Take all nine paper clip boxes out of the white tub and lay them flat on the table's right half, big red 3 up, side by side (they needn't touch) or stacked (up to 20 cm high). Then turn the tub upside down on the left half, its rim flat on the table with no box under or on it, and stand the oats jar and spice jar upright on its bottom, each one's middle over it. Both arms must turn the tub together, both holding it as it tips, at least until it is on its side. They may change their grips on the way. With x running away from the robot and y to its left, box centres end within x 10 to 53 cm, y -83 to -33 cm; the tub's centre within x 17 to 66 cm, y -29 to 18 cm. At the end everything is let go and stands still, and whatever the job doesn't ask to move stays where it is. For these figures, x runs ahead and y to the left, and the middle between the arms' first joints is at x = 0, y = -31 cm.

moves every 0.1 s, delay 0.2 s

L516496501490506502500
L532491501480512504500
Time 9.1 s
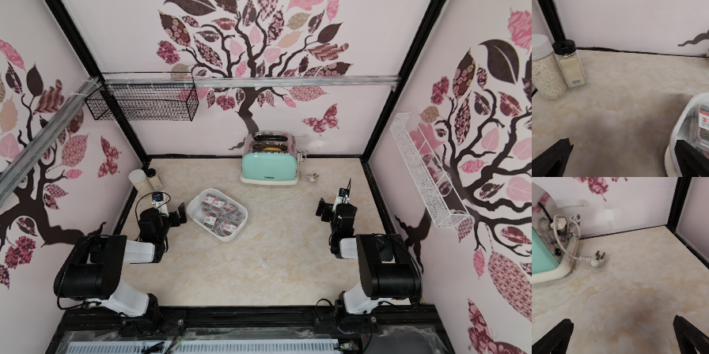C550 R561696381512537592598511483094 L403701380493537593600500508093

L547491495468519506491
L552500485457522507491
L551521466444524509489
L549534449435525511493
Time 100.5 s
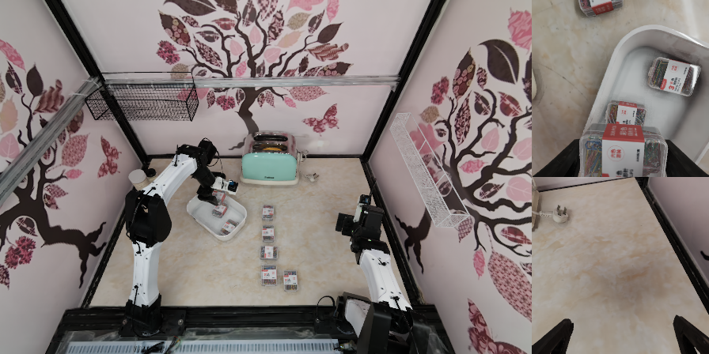C550 R575692358519567572596502473094 L452695381526597499470507405068

L584483485505480489490
L585479487507480489490
L584480486506480490490
L584487486506482491490
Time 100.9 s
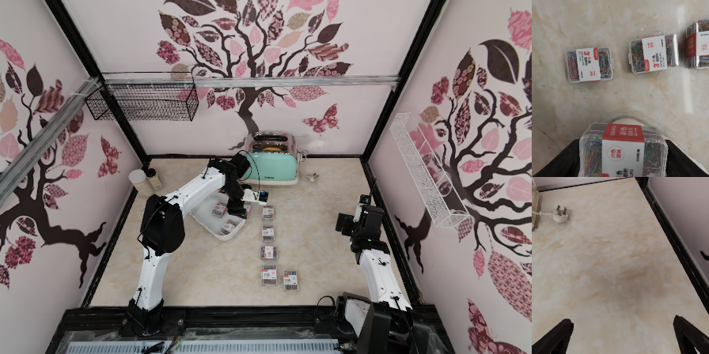C550 R575692358519567572596502473094 L479699369528596497483502401068

L584496489505483492490
L567522494502488498490
L551543499500491502490
L530548506500495503490
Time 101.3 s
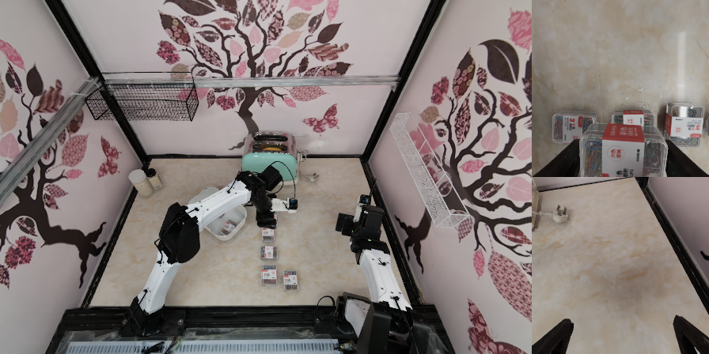C550 R575692358519567572596502473094 L505701358531595500495502400068

L516544512501496503490
L510522515504498499490
L511505516506499496490
L508504512505499496490
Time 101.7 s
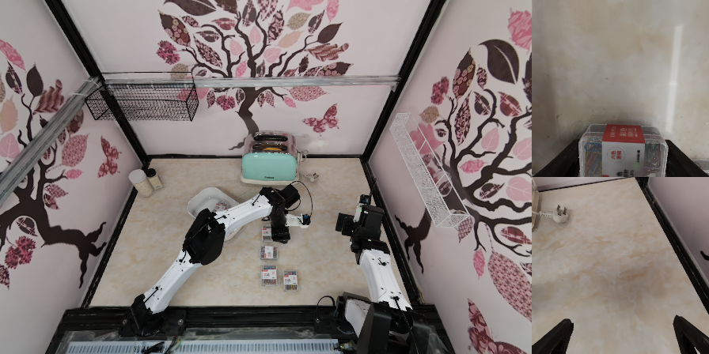C550 R575692358519567572596502473094 L514720355523597494498495400068

L507504511505499497490
L507504511505499497521
L506504510504500497521
L505503510504500497515
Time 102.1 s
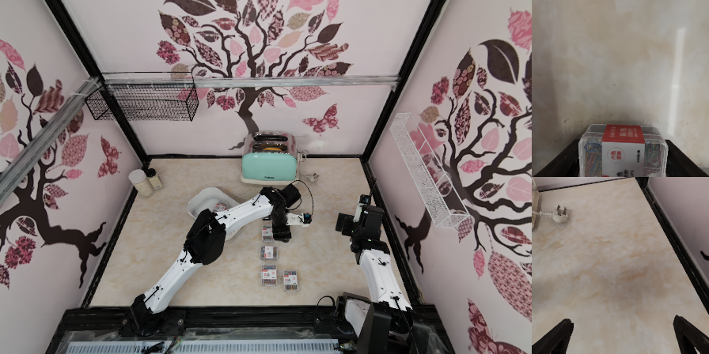C550 R575692358519567572596502473094 L515721356524597496499496400070

L505498509505500497500
L505495509505500497500
L504495508504500497500
L503495506503500498500
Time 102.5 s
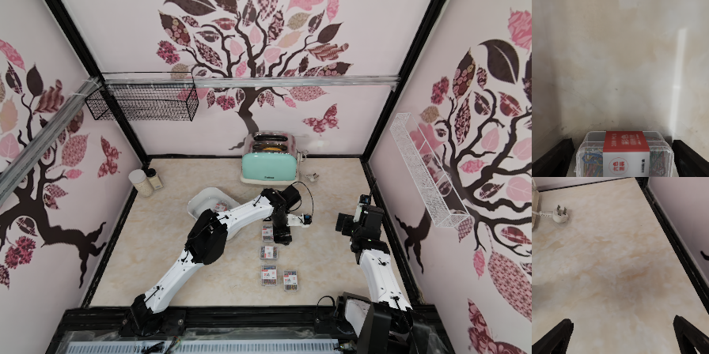C550 R575692358519567572596502473094 L516723356524597496499496400087

L501494504
L500494503
L500495502
L500494502
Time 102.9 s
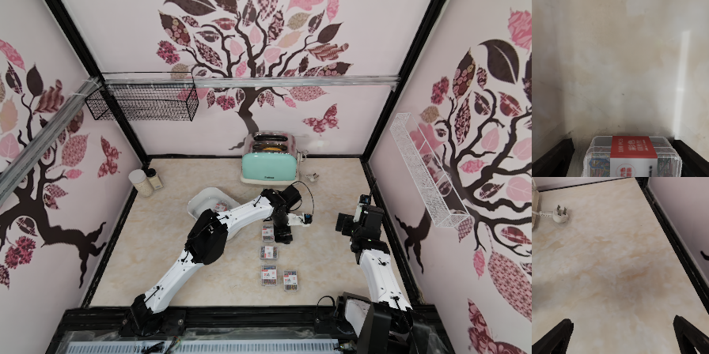C550 R575692358519567572596502473094 L516723358526597499499499400087

L500494501
L500495501
L500495501
L500495500
L501495499
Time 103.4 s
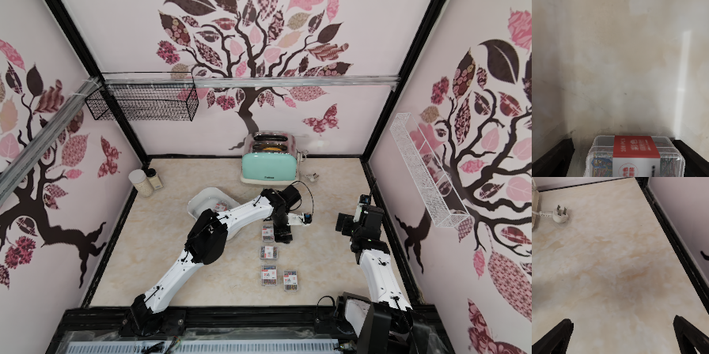C550 R575692358519567572596502473094 L516723358525597499500499400087

L501495499
L501495499
L501495499
L501495499
L501496500
L501497500
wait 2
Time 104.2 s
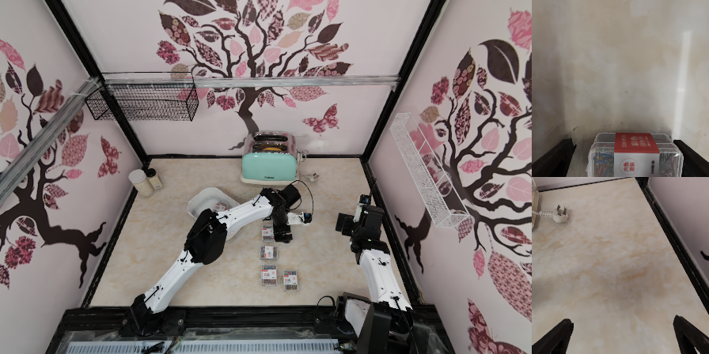C550 R575692358519567572596502473094 L516723358526597499500499400087

hold
L500480500502500498500
L499462500503500496500
L494431503506496492500
L489410507507492490500
L465424518506479490495
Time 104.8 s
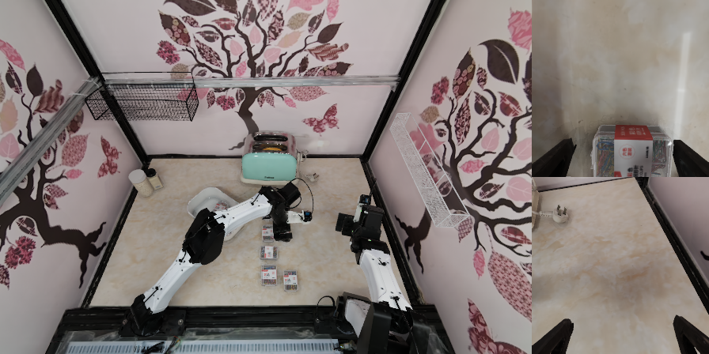C550 R575692358519567572596502473094 L516716358528596501499501400087

L444447529504466491495
L423482533499458495492
L419500537498454497494
L421508536497454498491
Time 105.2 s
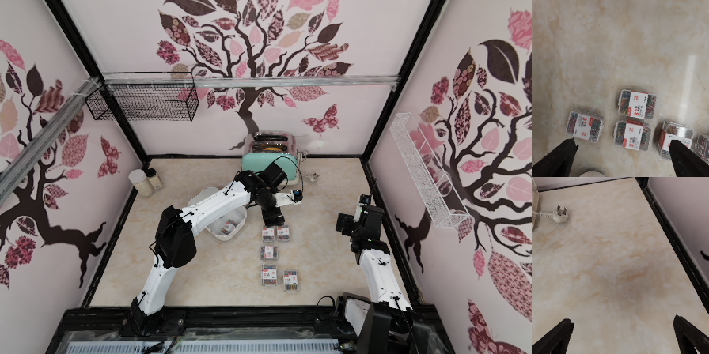C550 R575692358519567572596502473094 L504690362536592513519507402082

L422507534498454498494
L424504535499455497492
L423502536500455497494
L426513538501459497492
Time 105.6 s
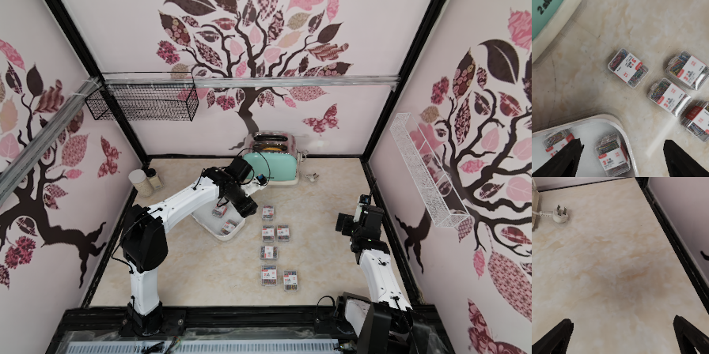C550 R575692358519567572596502473094 L477690371527593524560503420072

L429526537501462497495
L448540524499475499500
L466547513498485501500
L487535508500494501500
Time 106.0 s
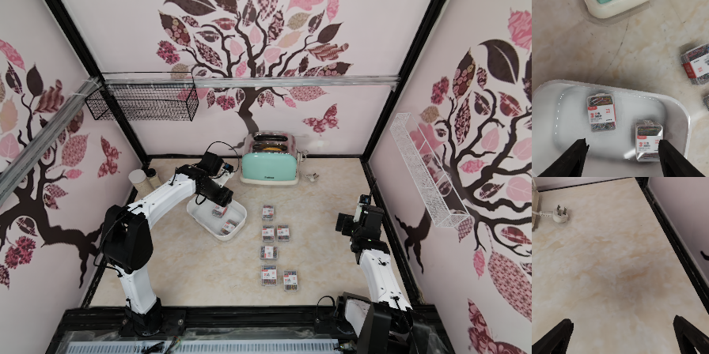C550 R575692358519567572596502473094 L453693381518593531587500451063

L499523507
L502515509
L502514508
L501514505
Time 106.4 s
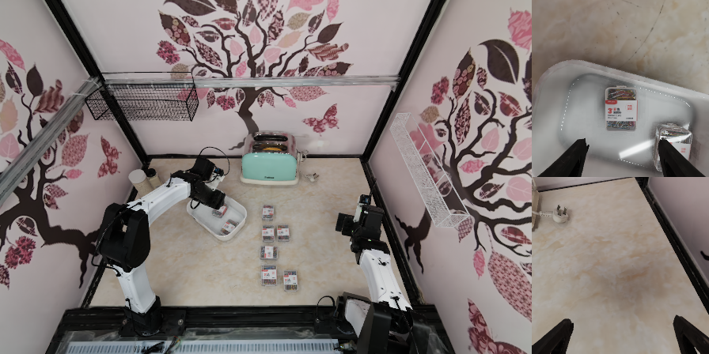C550 R575692358519567572596502473094 L447700383515594532590500457063

L500515504
L499515503
L499513501
L499508500
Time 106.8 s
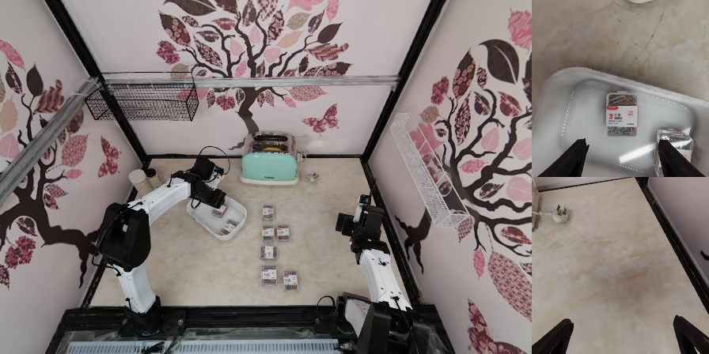C550 R575692358519567572596502473094 L447701384515593533591500458063

L500502500
hold
hold
hold
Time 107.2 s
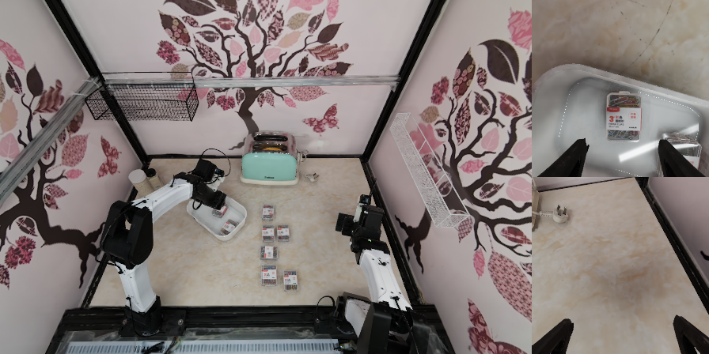C550 R575692358519567572596502473094 L447704384514594532591500459063

hold
L501512501
L502525502
L502536502499501500500
L502540503
L503531506
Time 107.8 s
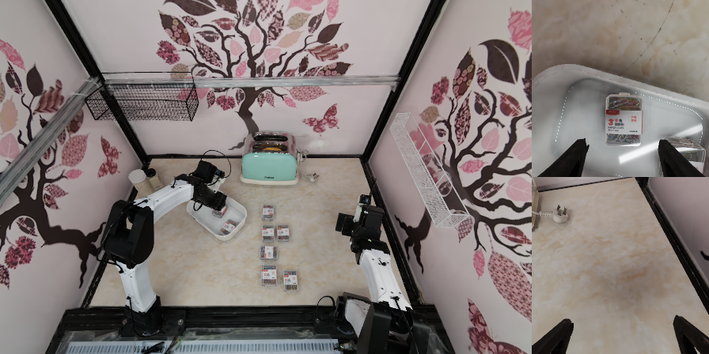C550 R575692358519567572596502473094 L447707384514594532591500459063

L503522507503502499500
L504516508503502498500
L503515506503502499500
L503511505
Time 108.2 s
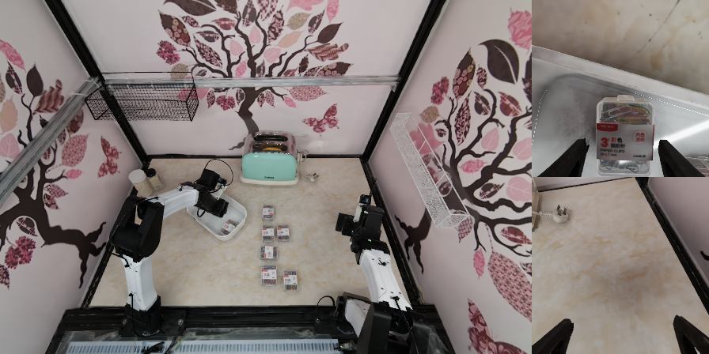C550 R575692358519567572596502473094 L447718384513594530591500459063

L502507502
L502503502
L501501501
hold
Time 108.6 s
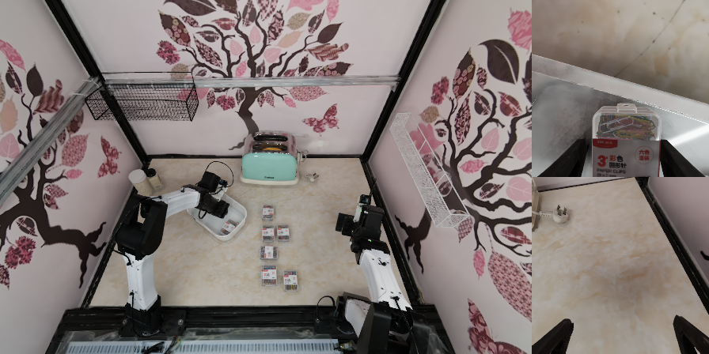C550 R575692358519567572596502473094 L447722386514594532591500459063

L500502499
L500502499
hold
hold
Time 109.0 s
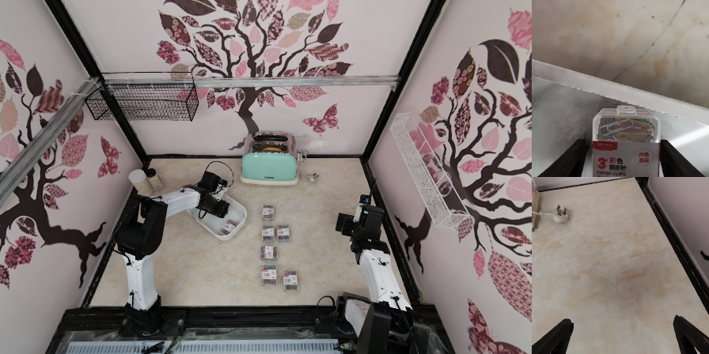C550 R575692358519567572596502473094 L447722386514594532591501458063

L500501499499500500473
L500501500500500500473
L500500500500500500485
L500500500500499500489
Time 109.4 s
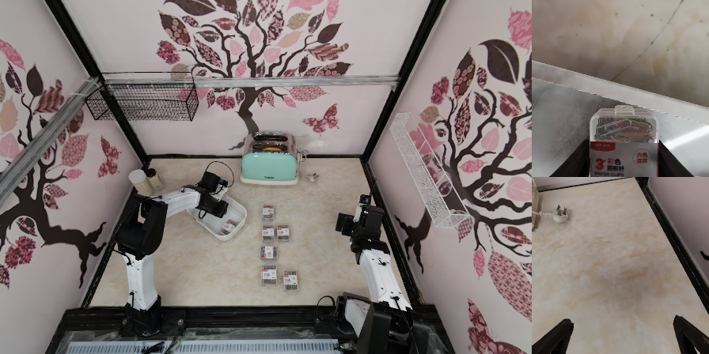C550 R575692358519567572596502473094 L447722386514594532591501457050

L500500500500499500489
L500500500500500500489
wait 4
L500485500
L500469500
L498446496499499500490
L498423495499498500490
L510411490502493498490
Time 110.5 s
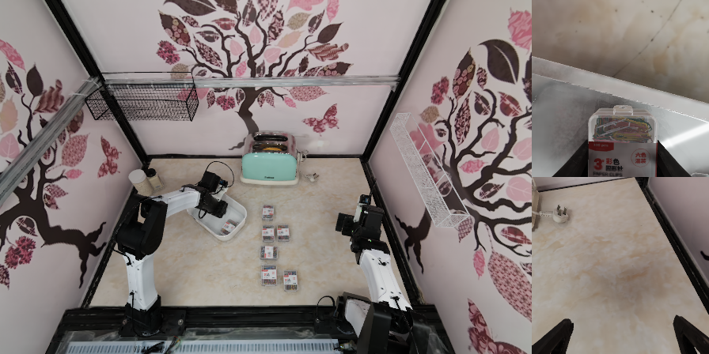C550 R575692358519567572596502473094 L447721385513594530591501457048

L521411484504487497490
L541442469502484497490
L555471460500481497490
L560489453499480497490
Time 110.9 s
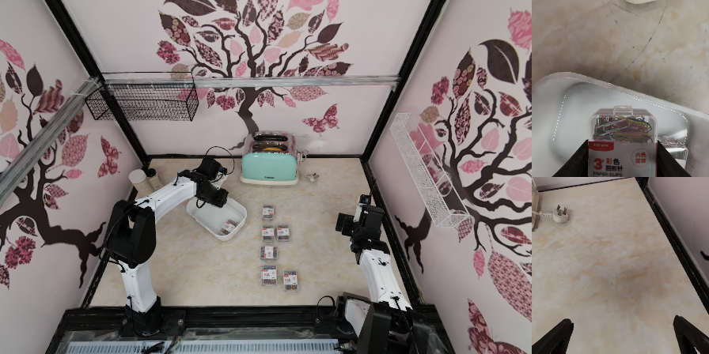C550 R575692358519567572596502473094 L453699384514593533592500462048

L558491453500479497490
L554491456501478498490
L553491458502478498490
L554491461502478499490
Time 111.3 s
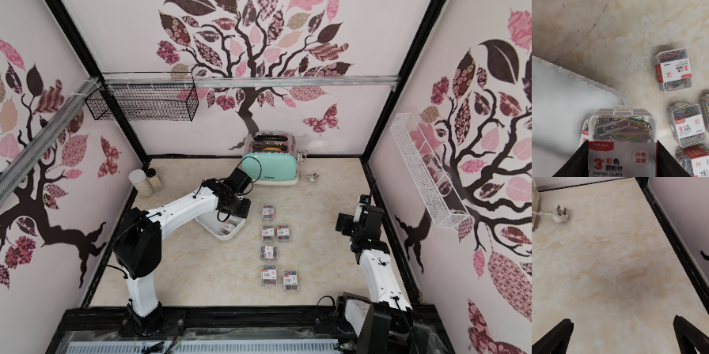C550 R575692358519567572596502473094 L476697368513594532596497471048

L555492461502478499490
L554493461502478500490
L552493460502479500490
L553502462502481501490
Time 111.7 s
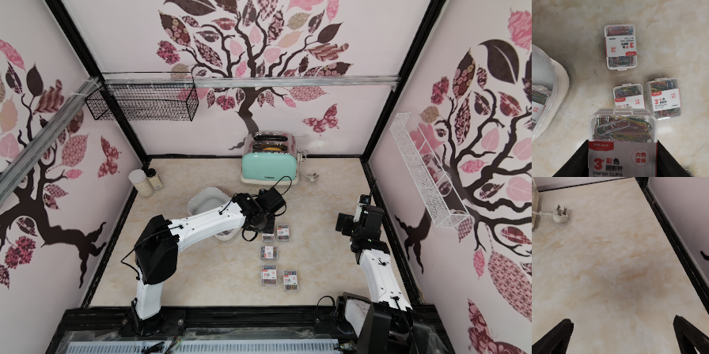C550 R575692358519567572596502473094 L498697352511594534599495484048

L554511465502484501490
L539536477501488504490
L523555487500492507490
L504556496500495508490
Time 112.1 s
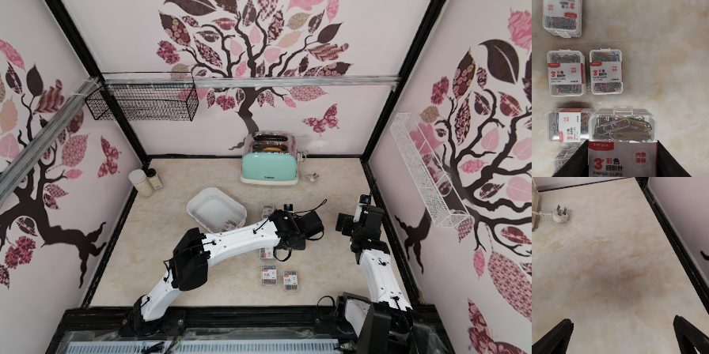C550 R575692358519567572596502473094 L522701338510593535599491494048

L498546506501496507490
L497525507503497503490
L496514507503497502490
L495505506503498502490
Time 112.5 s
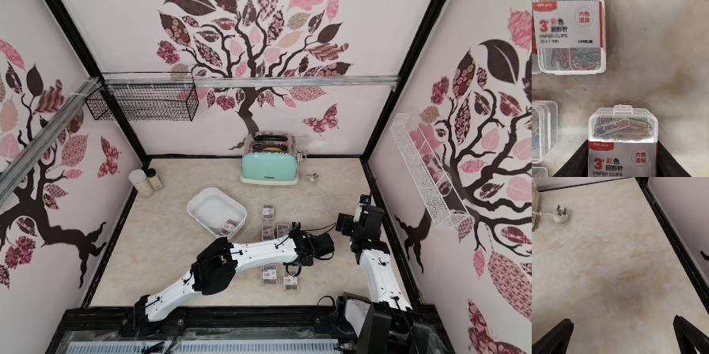C550 R575692358519567572596502473094 L526721334501595531600500497048

L494503505502498502490
L493503504502498503521
L493503504502498503521
L492503504501498503515
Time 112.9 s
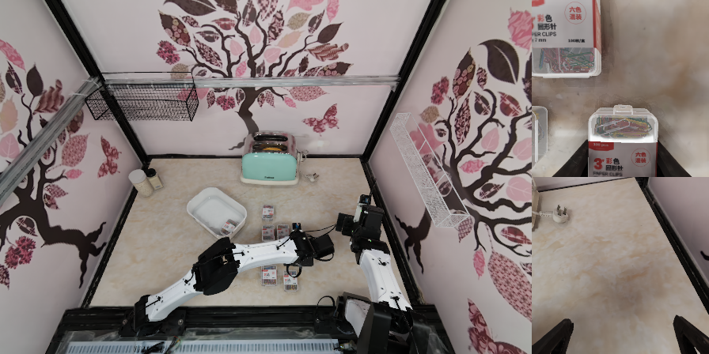C550 R575692358519567572596502473094 L526723334502594533600499497051

L492502503501498503500
L492502503501498503500
L494501503501499503500
L496501503
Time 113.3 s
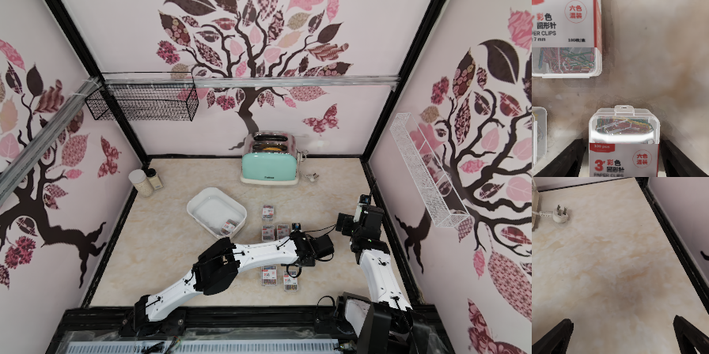C550 R575692358519567572596502473094 L526723334501594533600499498068

L496500502
L497500501
L497500501
L498500501
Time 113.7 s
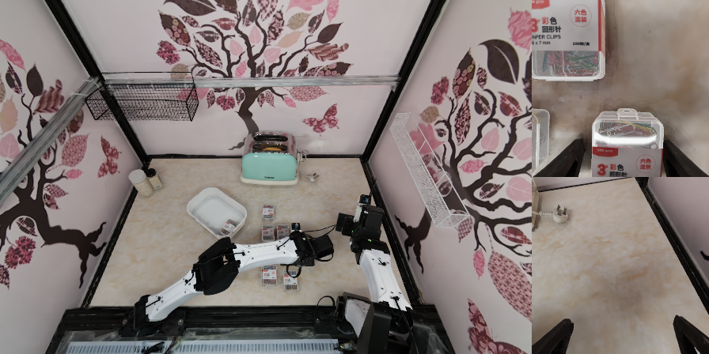C550 R575692358519567572596502473094 L526723335500594534600500499068

hold
hold
hold
hold
hold
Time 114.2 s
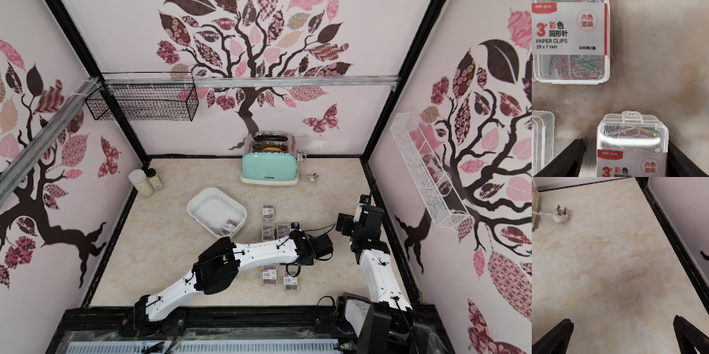C550 R575692358519567572596502473094 L525723336499594534600501499068

L501482497501500498500
L501464496502500496500
L501432495503503493500
L502401494505506488500
L491388504507516485500
L478390514509526484500
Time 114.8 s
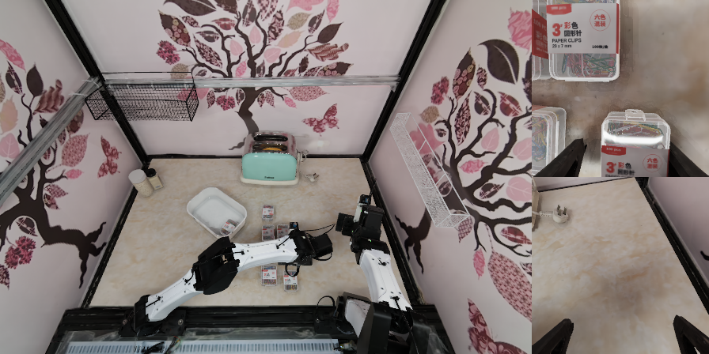C550 R575692358519567572596502473094 L523720335497594534600504499068

L452419522508532490500
L441449529506534495500
R482500501498495498500 L438469529505534497500
R464500502495489497500 L441475525504534497500
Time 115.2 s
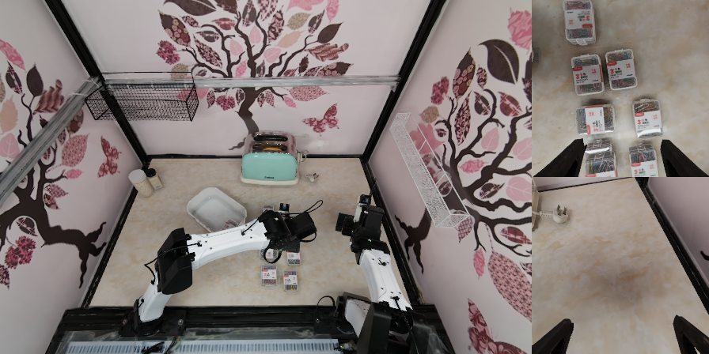C550 R575692358519567572596502473094 L508693339509592538598498480068

R442502500490483495500 L442474523504531496500
R434502497487482494500 L442471523504527494500
R429504496485481493500 L441475524503520493496
R429506495484481492500 L440481524502515494500
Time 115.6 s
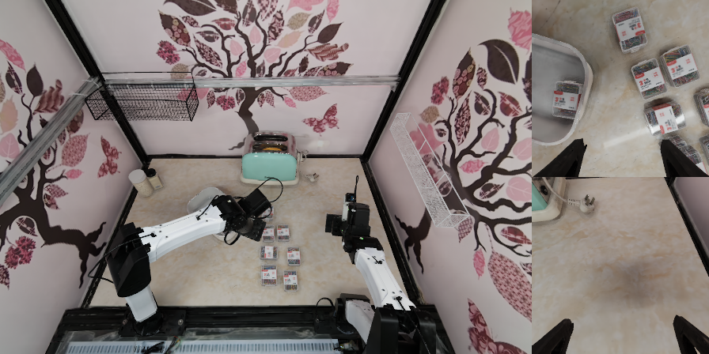C550 R561692360509570571599499489094 L480690349511594533591504459068

R428506495484479491494 L439491523500509495493
R427504496485478491494 L438497522498505496495
R427504496485477492495 L436499521498502496492
R426504496485477492500 L436497520499500496495
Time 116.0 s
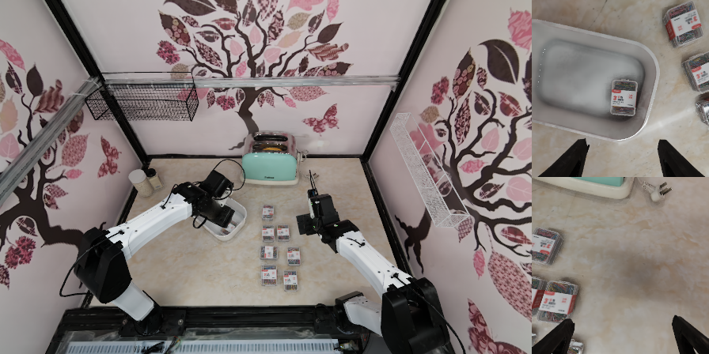C550 R534692360494579561598492519090 L454689359511595529589504455062

R427505494485476491500 L436497521499499496493
R425506492484474491500 L436498521499498497495
R427507489483472490500 L437499524499498497492
R428508487482471489500 L439497528500497497495
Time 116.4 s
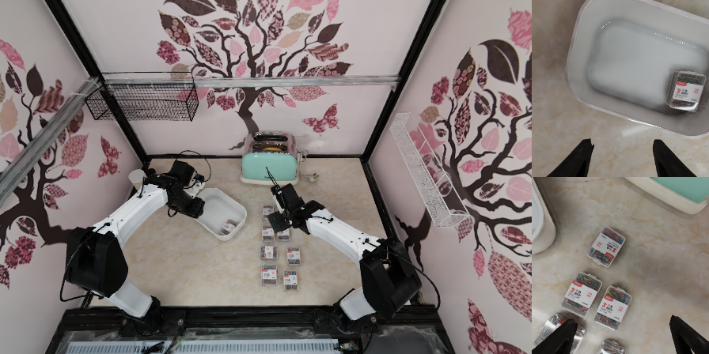C550 R507692362485586548588490545087 L428691366506597524593503464053

R430508486481471489495 L451493528503497497495
R431508485480471489495 L462491526504497497500
R433517488482474489500 L484490518505500496500
R435526490483477489500 L499488513506502496500
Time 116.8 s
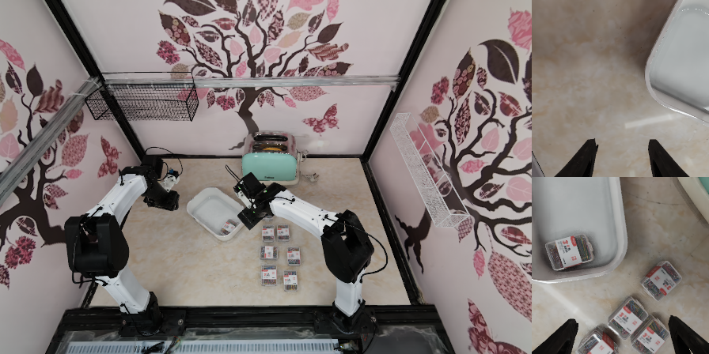C550 R479691364479592532571492570084 L404694374502598518597502475045

R454538491487484490500 L509489509506504496500
R473546491490491491500 L511488508507504496500
R497535488491496492500 L511488509507503496500
R503519491494498495500 L511488509507503496500
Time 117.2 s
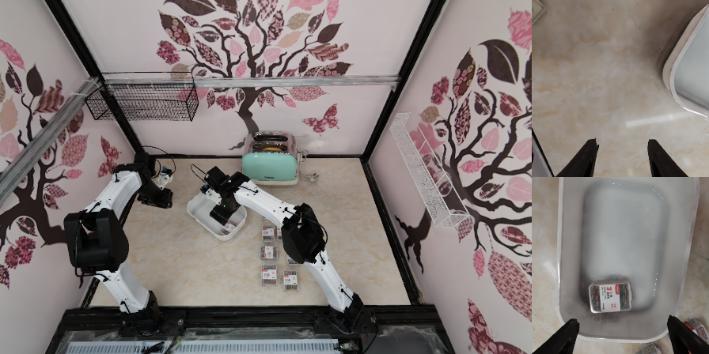C550 R455697367478595520555496584082 L399694375502599517597503476045

R503506494496498497500 L508488509507502496500
R502503494497498498500 L506489509507502497500
R502503494497498498500 L504489507506501499500
R503506494496499498500 L502490505505501500500
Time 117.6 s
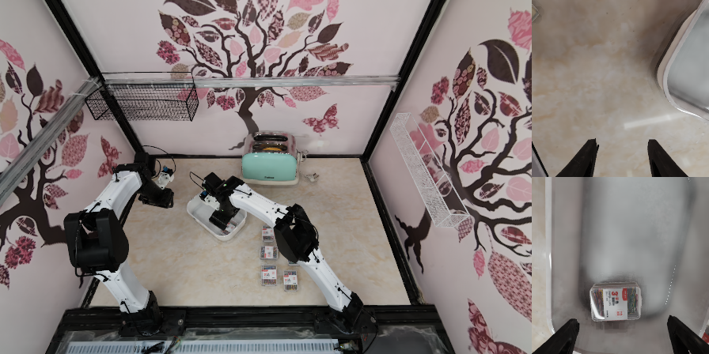C550 R454703366481597516553497585082 L401694376505598518597500475045

R503506494497499498500 L501493503
R502506496498499498500 L499497501
R502505497
R501505498
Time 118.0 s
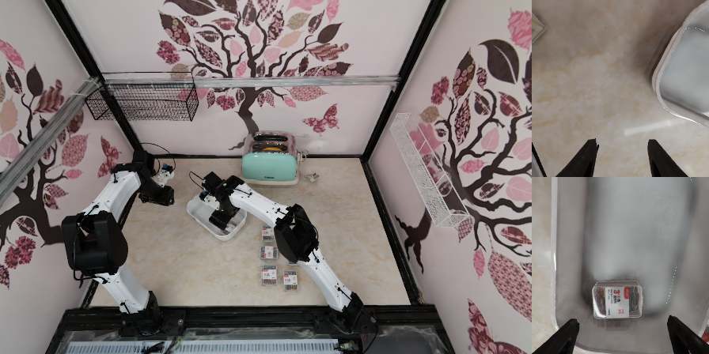C550 R454703365482597514553498585082 L402691378506597523597500474045

R500503499
hold
hold
hold
